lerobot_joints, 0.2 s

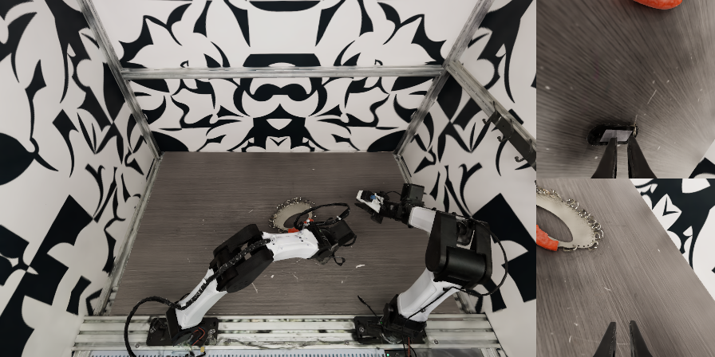R joints -16 100 51 -4 -52 -75, 400 -285 97, 58 65 -50, 81 -41 41, 13. L joints -63 130 95 -26 -12 -106, 259 -160 23, 38 -30 -87, 61 -63 48, 11. Camera -128 61 899, 63 -1 -78, -1 -100 1
{"right_j1.pos": -16.1, "right_j2.pos": 100.3, "right_j3.pos": 50.6, "right_j4.pos": -4.1, "right_j5.pos": -51.6, "right_j6.pos": -74.7, "right_grip.pos": 14, "left_j1.pos": -62.9, "left_j2.pos": 130.3, "left_j3.pos": 94.6, "left_j4.pos": -25.6, "left_j5.pos": -12.4, "left_j6.pos": -106.0, "left_grip.pos": 12}

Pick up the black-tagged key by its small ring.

{"right_j1.pos": -16.1, "right_j2.pos": 100.3, "right_j3.pos": 50.6, "right_j4.pos": -4.1, "right_j5.pos": -51.6, "right_j6.pos": -74.7, "right_grip.pos": 14, "left_j1.pos": -62.5, "left_j2.pos": 130.2, "left_j3.pos": 94.5, "left_j4.pos": -24.5, "left_j5.pos": -11.6, "left_j6.pos": -106.0, "left_grip.pos": 13}
